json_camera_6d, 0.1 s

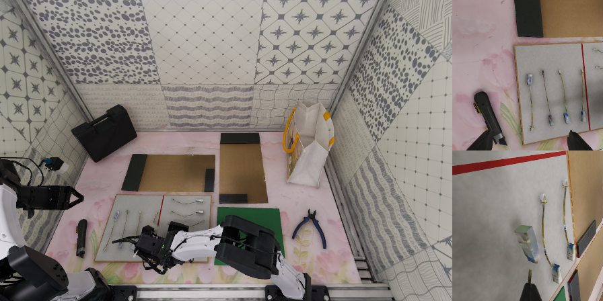R -165 282 867, -1 -13 99, 24 -96 -13, 0. L -480 150 739, 25 23 94, 97 -5 -24, 63. Camera 896, 0 -63 -77
{"right": {"position": [-0.165, 0.282, 0.867], "rotation": [-0.971, -0.236, -0.043, 0.240, -0.963, -0.126], "gripper": 0.000}, "left": {"position": [-0.480, 0.150, 0.739], "rotation": [0.005, -0.973, 0.231, 0.969, -0.052, -0.240], "gripper": 0.063}}

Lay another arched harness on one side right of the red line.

{"right": {"position": [-0.175, 0.287, 0.875], "rotation": [-0.964, -0.262, -0.043, 0.266, -0.952, -0.152], "gripper": 0.000}, "left": {"position": [-0.480, 0.149, 0.739], "rotation": [0.006, -0.973, 0.230, 0.969, -0.051, -0.240], "gripper": 0.062}}
